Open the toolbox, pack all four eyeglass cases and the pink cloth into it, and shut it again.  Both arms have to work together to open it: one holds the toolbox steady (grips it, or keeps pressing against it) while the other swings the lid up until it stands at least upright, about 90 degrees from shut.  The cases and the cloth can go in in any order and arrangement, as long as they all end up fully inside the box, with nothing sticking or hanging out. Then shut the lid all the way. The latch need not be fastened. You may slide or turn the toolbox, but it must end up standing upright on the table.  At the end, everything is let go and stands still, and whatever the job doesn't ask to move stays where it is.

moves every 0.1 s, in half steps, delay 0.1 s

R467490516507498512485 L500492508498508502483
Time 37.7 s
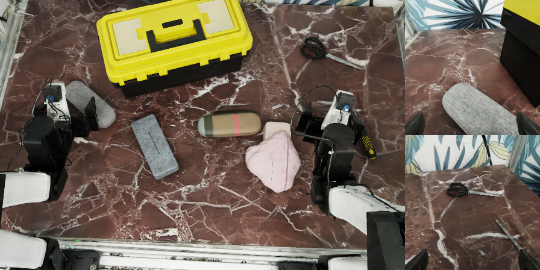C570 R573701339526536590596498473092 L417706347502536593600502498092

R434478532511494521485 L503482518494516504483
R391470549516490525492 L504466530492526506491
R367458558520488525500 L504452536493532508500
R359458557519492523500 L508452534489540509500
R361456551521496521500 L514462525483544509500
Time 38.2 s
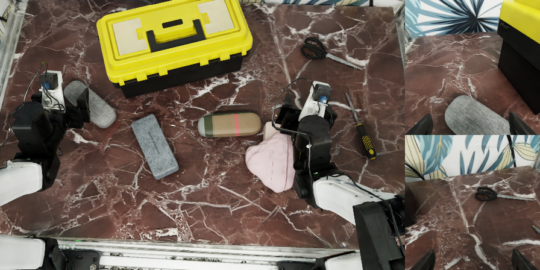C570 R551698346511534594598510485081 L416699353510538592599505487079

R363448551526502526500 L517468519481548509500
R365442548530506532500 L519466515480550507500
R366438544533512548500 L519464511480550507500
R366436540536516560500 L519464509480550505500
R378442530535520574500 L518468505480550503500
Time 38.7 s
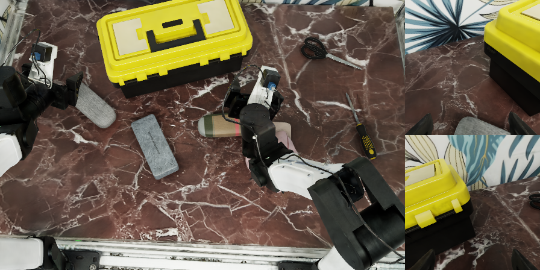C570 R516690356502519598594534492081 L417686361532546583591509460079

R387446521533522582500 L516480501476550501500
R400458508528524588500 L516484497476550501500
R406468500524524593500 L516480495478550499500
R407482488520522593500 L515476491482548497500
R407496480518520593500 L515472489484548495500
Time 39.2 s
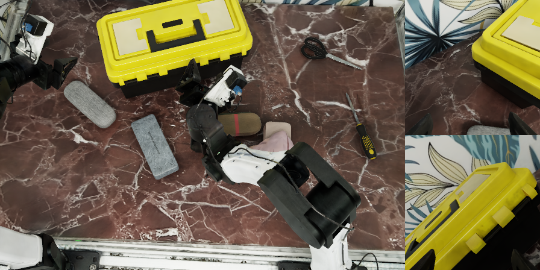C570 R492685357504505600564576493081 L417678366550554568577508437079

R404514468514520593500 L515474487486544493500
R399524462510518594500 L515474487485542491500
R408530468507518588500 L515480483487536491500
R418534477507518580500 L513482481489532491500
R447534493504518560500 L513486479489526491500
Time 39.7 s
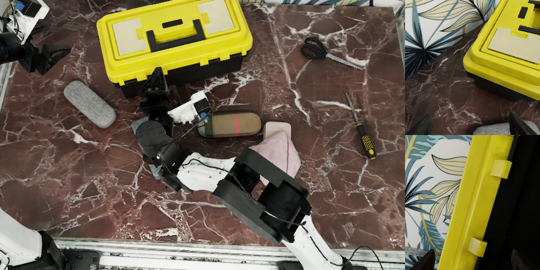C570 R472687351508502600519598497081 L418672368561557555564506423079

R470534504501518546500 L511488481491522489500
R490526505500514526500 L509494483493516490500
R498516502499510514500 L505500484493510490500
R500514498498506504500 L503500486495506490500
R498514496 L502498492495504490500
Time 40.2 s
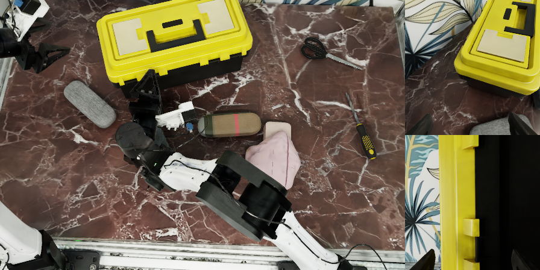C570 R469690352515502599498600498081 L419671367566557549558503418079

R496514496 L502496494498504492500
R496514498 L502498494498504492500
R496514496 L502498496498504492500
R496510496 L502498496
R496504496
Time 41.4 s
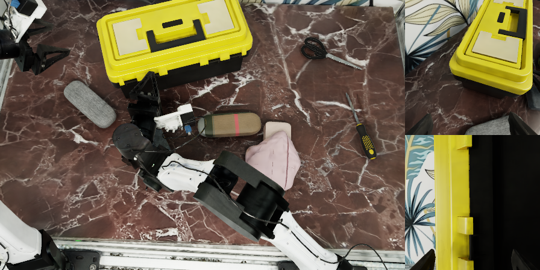C570 R467691352516503599499600498081 L419671366569555546556499417079

R504500536
R506500536
R508498538
R506500532
R502500526
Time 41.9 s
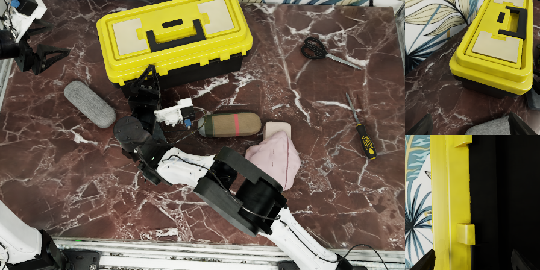C570 R468691357517502599497600499081 L419671366569555546556499417079

R499502520500496496500
R501502518500496496500
R501502516
R503502514
R501502512
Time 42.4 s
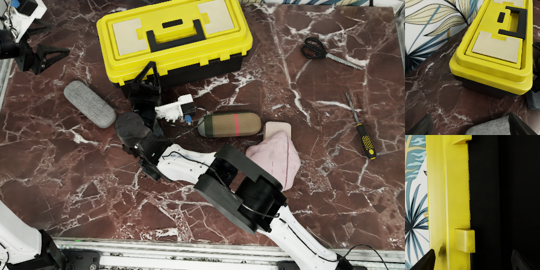C570 R468691358517502599497600499081 L419671366569555546556499417079

R501502510
R501500510
R501500510
R503500510
R502500506
hold
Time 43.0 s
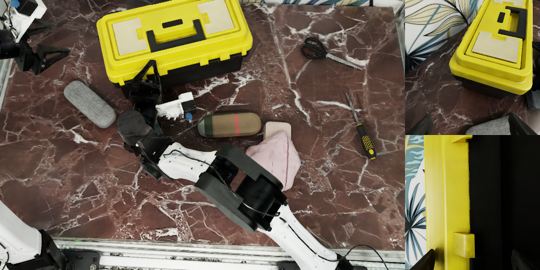C570 R468691359516502599498600498081 L419671366569555546556499417079

hold
hold
R500500502500498500460
R500500502500498500460
R502500500500500500460
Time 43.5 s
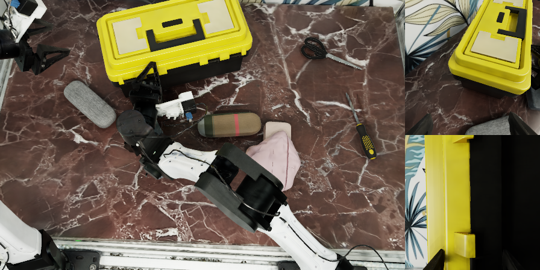C570 R468691360515502599499600498054 L419671366569555546556499417079

R502500500500500500460
R502502500500500500460
R502500500500500500460
R508498502498498500490
R516496505496496498490
R534490504492488497490
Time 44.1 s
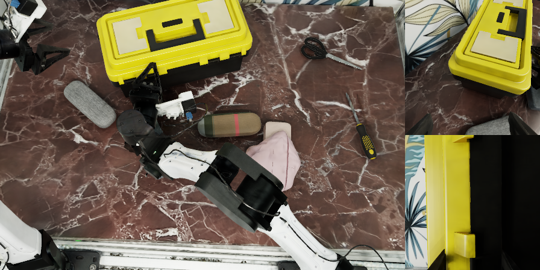C570 R468691360514502599499600498054 L419671366569555546556499417079

R552486505490480497490
R566482502488466495490
R568482498488454493490
R562486490492444493490
R549490485496438494490
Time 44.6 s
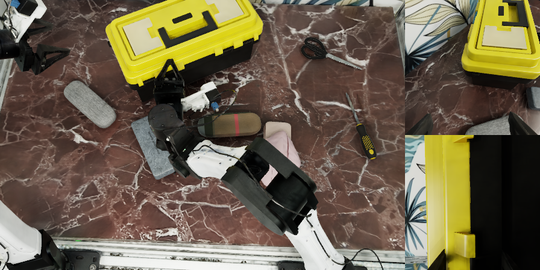C570 R482689361493508599502600493054 L419671366569555547556500417079

R535494476498432496490
R522496469500426496490
R510496463500422496490
R500496460500418494490
R490496463500414494490
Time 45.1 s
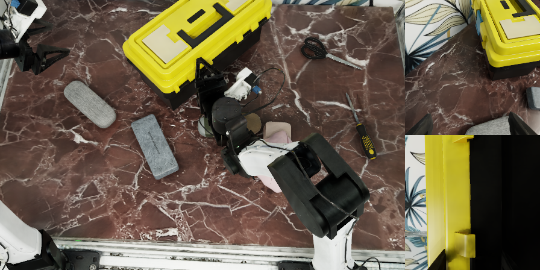C570 R497689361462508592505600493054 L419671366569555547556500417079

R482496463502412494490
R462498470502410494490
R444498477502408494490
R416498495502408494490
R396498506502406496490
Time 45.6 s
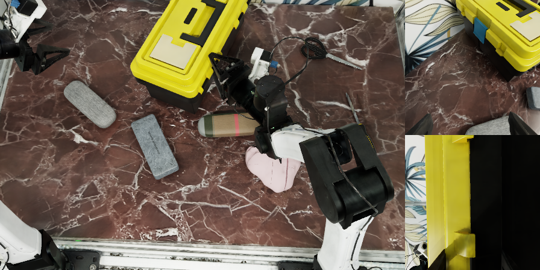C570 R500688366429509570508600496054 L419671366569555547556500417079

R378500502502408496490
R369500492502410496490
R375500484502414496490
R385500481502416496490
R401506480500422500490
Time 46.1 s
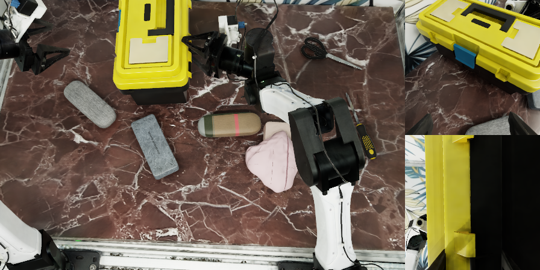C570 R482688375405509531509600500054 L419671366569555547556500417079

R417512479498426504490
R434516472497440508490
R448516469497452510490
R458516465497464508490
R460514466496470506490
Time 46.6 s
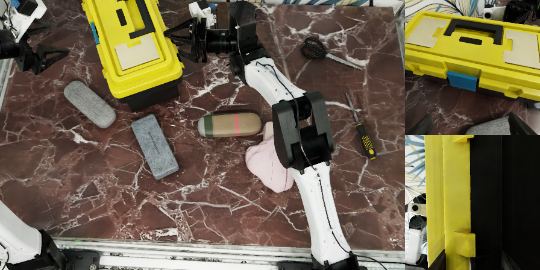C570 R474690379400504503504600501054 L419671366569555547556500417079

R464510466498476504490
R468508464498480502490
R470506464498482502526
R470506464500484502526
R470506464500484502523
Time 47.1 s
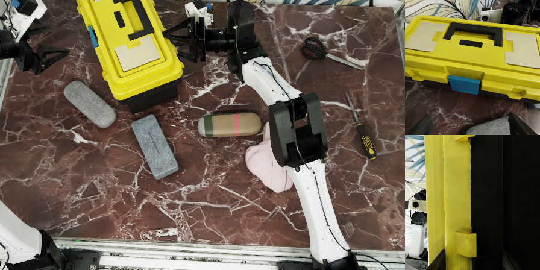C570 R473691378400503497503600500079 L419671366569555547556500417079

R470500474500488502500
R475500480500492502500
R481500489
R492498500
R502496508
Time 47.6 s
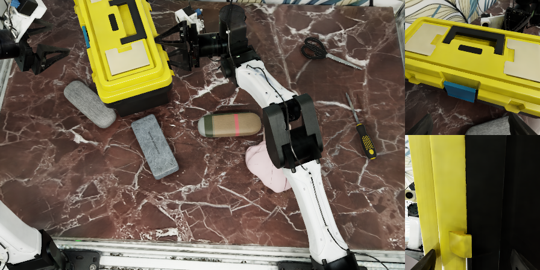C570 R468692373400502490502600500079 L419671366569555547556500417079

R507494512
R507494510
R507494510
R507496510
R507496510
R507496510
R504496508
R502498504
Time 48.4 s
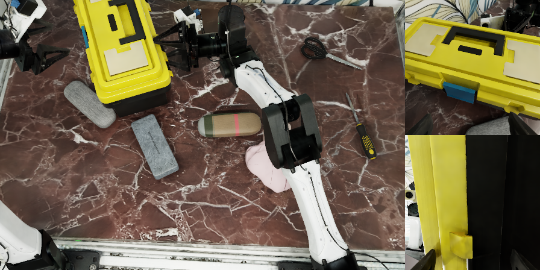C570 R468691373400502490502600500079 L419671366569555547556500417079

hold
hold
hold
hold
R498500500500512500500
R496500500500522500500
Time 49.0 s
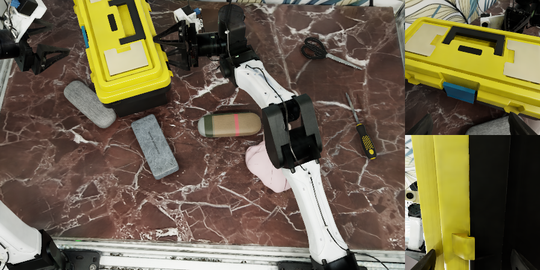C570 R468692374400502492502600500079 L419671366569555547556500417079

R496494502498532500500
R496476504500536502500
R496476504500528502460
R496476504502518502460
R496494504496510498460
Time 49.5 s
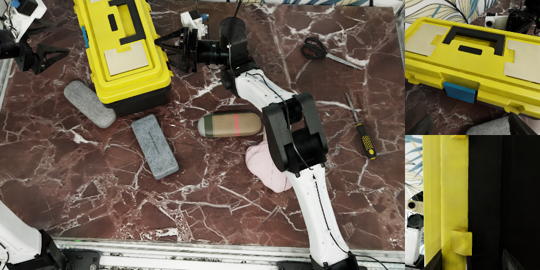C570 R469691374400501508501600502054 L419671366569555547556500417079

R498500502494506498460
R498500504494506498460
R498500504494506498460
R494498502494504494490
R494494500496504492490
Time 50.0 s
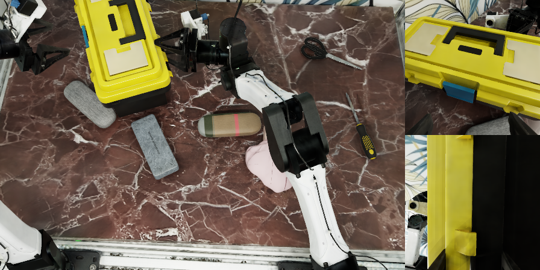C570 R468691374400501509501600502054 L419671366569555547556500417079

R494490496497494488490
R494488494499484486490
R502492494497470488490
R511500489496458494490
R517512487494460502490
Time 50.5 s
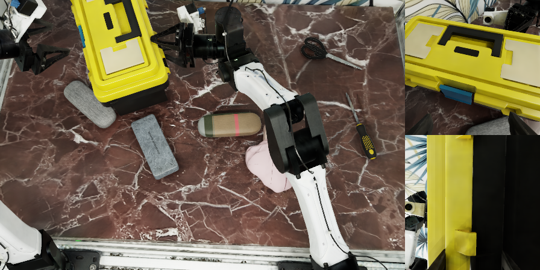C570 R467689376400507505507600504054 L419671366569555547556500417079

R521518477491464509490
R518518471491470509490
R514516471491472509490
R510512471492476504490
R508510471492476504490
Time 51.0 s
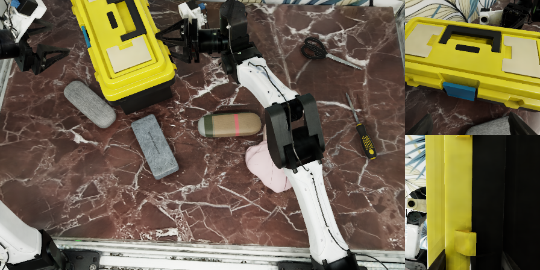C570 R470690377400503499503600503054 L419671366569555547556500417079

R506508472494478502526
R506508472494478502526
R506506472494478502523
R505506476498482502500
R503506484500486502500
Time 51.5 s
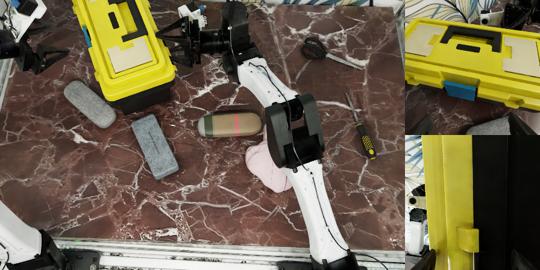C570 R470691375400503493503600498079 L419671366569555547556500417079

R503504490504490502500
R502500494504494502500
R502498496
R500496500
hold
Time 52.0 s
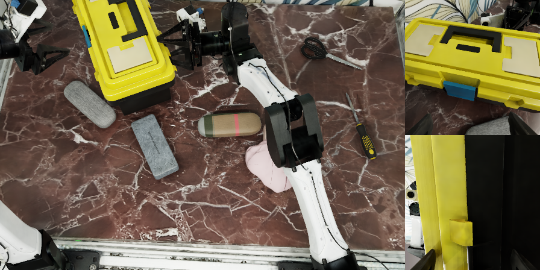C570 R470691374401502489502600498079 L419671366569555547556500417079

hold
hold
R518498505502504500500 L498508504500500502500
R534498506502508500500 L496516506
R557500507502514500500 L495526508500500506500
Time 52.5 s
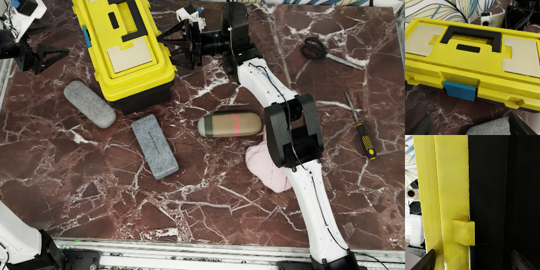C570 R471693373401502489502600499079 L419671366569555547556500417079

R575488509502518500500 L495536508500502506500
R569474512502530500500 L493548510500502506500
R555474515504542502500 L493560510498502506500
R527466518506560504500 L493572510496504504500
R506446526512574505500 L491578513494504504500
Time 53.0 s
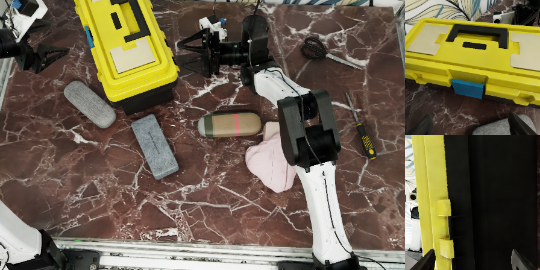C570 R484699373400504506504600494080 L418673368568555549555505417079

R496432532516586505500 L489578515494504502500
R496424538520592507500 L489578513496504500500
R508426540518596507460 L487576513498504498500
R523434541516600507460 L487574511498504496500
R540442534514602507460 L489568511500506492500
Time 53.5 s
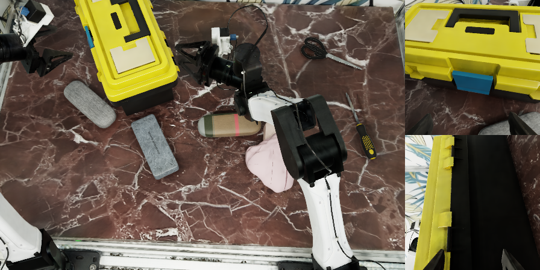C570 R481698375415506552505600497041 L416682371568556548554506416079

R550442525514604505460 L493564508499508488500
R559442508514602505469 L498558506501508484500
R566440496516602505493 L502554506501508482500
R573442475516602503500 L504548504501508482500
R576446459514600501500 L506542504503510482500
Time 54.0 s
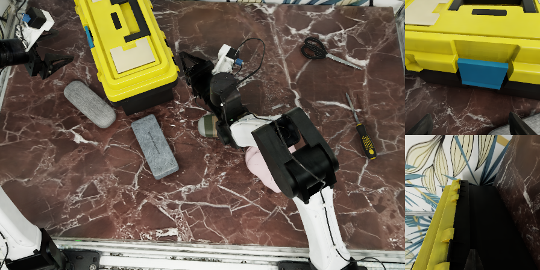C570 R484698374454505588507600498000 L414689374571552547552506415079

R572450435514598501500 L506540502503510480500
R567450420512594503500 L508538500501508480500
R544452397512582505500 L508536500501508480500
R521454382510570507500 L510534497501508478500
R484456373513548513500 L512534497501510476500
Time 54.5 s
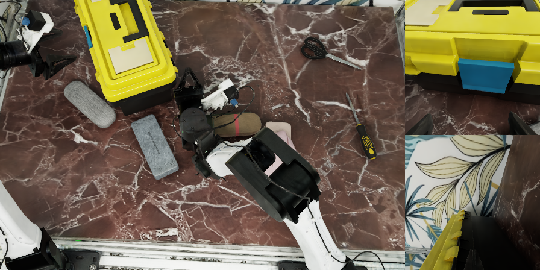C570 R487695359498499600509600501000 L415692376577544547549506413079

R458460370511530515500 L512534495501510476500
R436472380509512515500 L512532495499510476500
R421488389505500514500 L510528493499508476500
R423502421498490506500 L510526493499508478500
R426510444492484498500 L508524494499508478500
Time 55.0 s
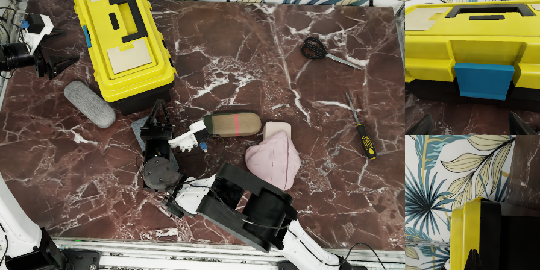C570 R468689335500492600498600508000 L417693377582535545546506411079

R441516482486474493500 L507526492495508478500
R446522507481464489500 L507528492495508478500
R457526521477456489500 L505526492495506480500
R463516524474452494500 L503522492495506482500
R481506521476460497500 L503520492495506484500
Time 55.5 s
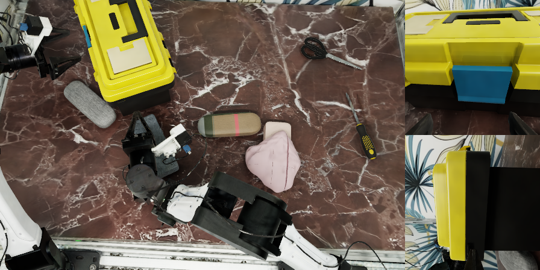C570 R457694335478501598502600499000 L418694377586529542543506410079

R487506511478468499500 L503524492493504484500
R492508497484478499500 L502524492493504486500
R495508490488486499500 L502522492493502488500
R503500488492492498500 L502522492491502491500
R507492492 L502516492494502494500
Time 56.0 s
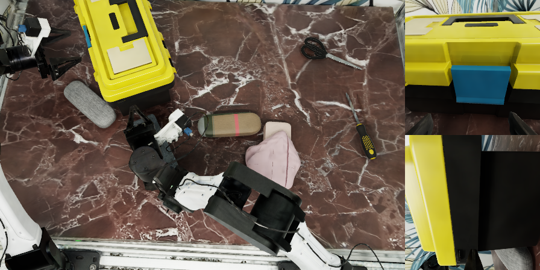C570 R455696337465509593503600491000 L418695377588524541541502409079

R512488493 L502508496
R514484495 L502504496
R512482497
R508488500
R504498500
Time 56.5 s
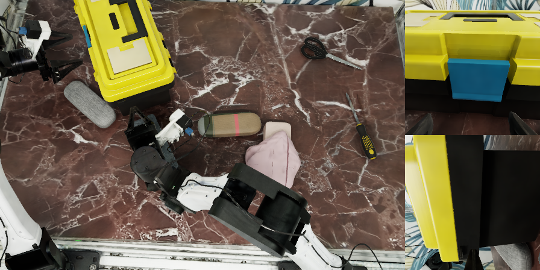C570 R456694336464510593503599490000 L418697376589524540541499409079

R504506500
R502506500
R502504500
hold
hold
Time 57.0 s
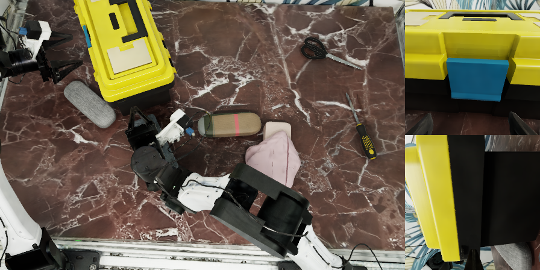C570 R456695336465511593503599489000 L418697376589524539541499409079

R495500512500502502500 L510500505500504500500
R489500523 L523502509500506500500
R484498529500504502500 L535502514500510500500
R480500531 L543502513500512500500
R485516523 L547500513502514500500
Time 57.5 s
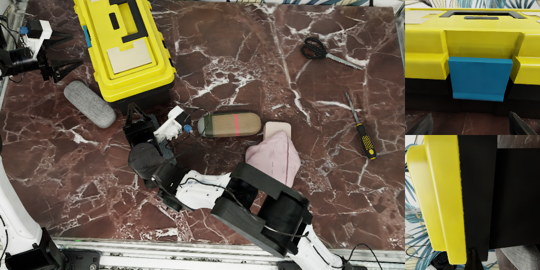C570 R455690339465508593500600491000 L420698378589524538539499408079

R491530515498502494500 L543500507500512500500
R492536506498502492500 L528498504500508500500
R492530506498500494500 L516498501
R492524506 L512496501
R492520506 L510496503
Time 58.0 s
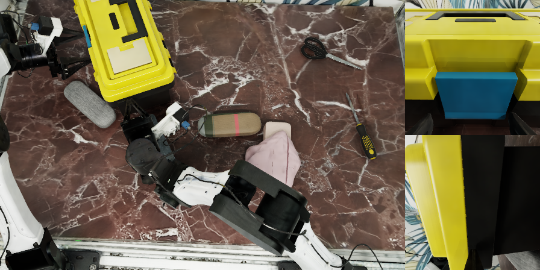C570 R454692340466509593501600490000 L424698378591524534535499406079

R494518504 L510496503
R498514502 L510496503
R500506502 L508498502
L508500502
L506500502
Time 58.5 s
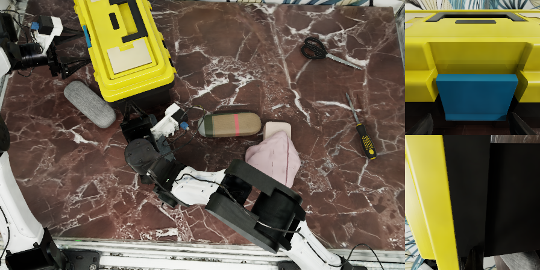C570 R454694341466511593502599490000 L425698379591524533534500406079

hold
hold
R504500502500500500506 L504500500500500500495
R510500503 L506500502500500500495
R510500503 L506500502500500500491
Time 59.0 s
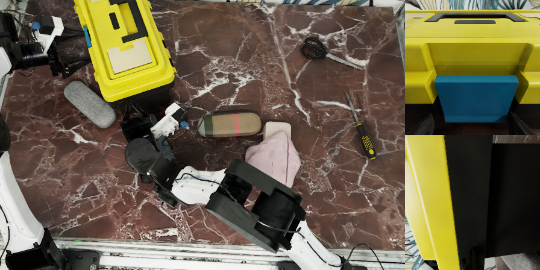C570 R454694341466511594502599490000 L425698379591524533534500406074

R508500500 L504500502500500500491
R504500498 L504500500500500500491
R504500498 L504502500500500500491
R502500502 L502502500500500500491
R500500506 L500502500500500500491
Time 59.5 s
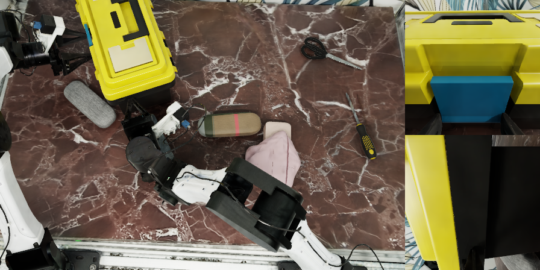C570 R454694342467511594502599490000 L426697379592524533534500406060

R500500506 L498502498500500500491
R498500504 L498502498500500500495
R496500502 L496492498500500500495
R496500500 L494482498500500500495
R496500500 L494468496500500500506
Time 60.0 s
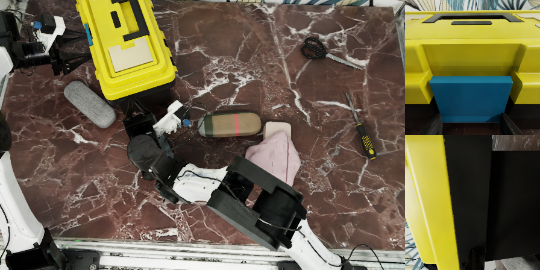C570 R455694342467511594502599490000 L426697379592524533534500406060

R496500500 L494454496
L496438498
L498424498
L500418498
L500412498
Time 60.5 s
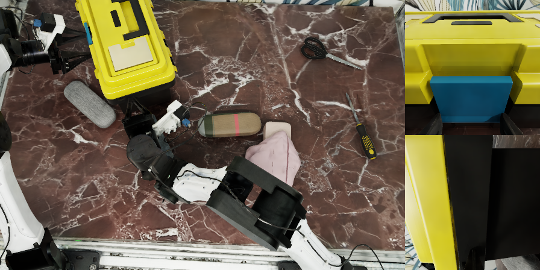C570 R454694343466510594502599490000 L425696379591526532534500406060

L500416496
L500420494504500494500
R505500488 L500424494504500494500
R508500473 L502424494504500494500
R510500473 L500424494504500494500
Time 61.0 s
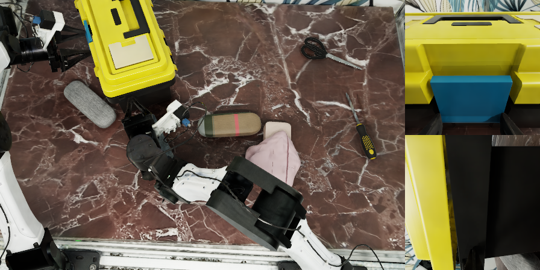C570 R455695342466511594503599489000 L425695380591527533534500406060

R513496477 L500424494504500494500
R505482484502502504540 L502428494504500494500
R503474486504502506540 L504440494504502494500
R503474488504502506536 L504462496504502494500
R505474488504502506515 L502486498504504494500
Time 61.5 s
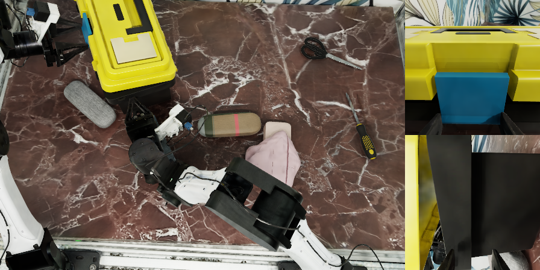C570 R456698341466513593505599488046 L425686379590527534535500406060

R505474490504502506508 L504500496502504494500
R504474496504502506500 L504504498502504496500
R502476500502502506500 L502506498
R502486500 L502506500
R500498502 L500510500
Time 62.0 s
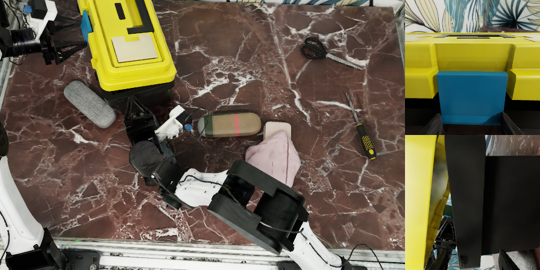C570 R456694340467510594502599490054 L426684379591525533534500406060

R498504504 L500510502
R496506506 L498512502
R495506510 L498512502
R491506523 L498514502
R486506535 L500514502
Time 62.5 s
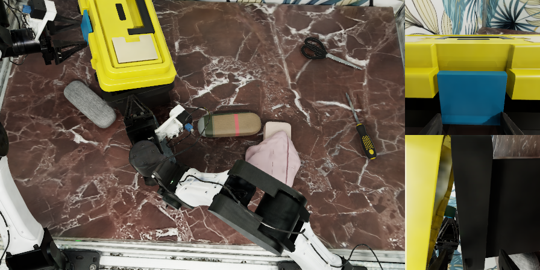C570 R456692340467509594501600491054 L426684378592524532533500406060

R484508539 L498514502
R486524537498498494500 L498514502
R492538531496498492495 L498514502
R494536530496498492495 L500514502
R496534528496498494491 L498512500
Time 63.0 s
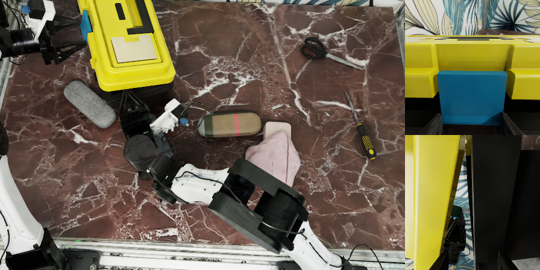C570 R454690342467508594500600491049 L425684379592523532533500406060

R498532526496498494491 L500512500
R500530526498498496491 L500512500
R500524526498498496491 L500512500
R500522526498498498491 L500510500
R499518524500500498491 L502510500
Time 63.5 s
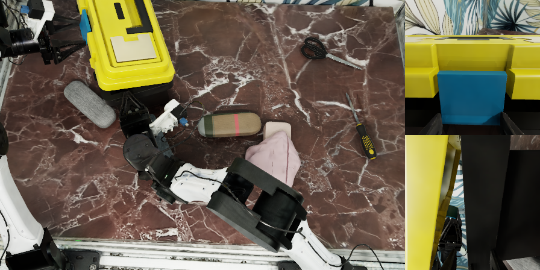C570 R453692342467510594502600490032 L425684379592523533534500406060

R501514522500500500491 L502508498
R501512520500500500491 L506508498
R503508518500500500491 L510506495
R503506516500500500491 L510504495
R503510516500500498491 L510504495
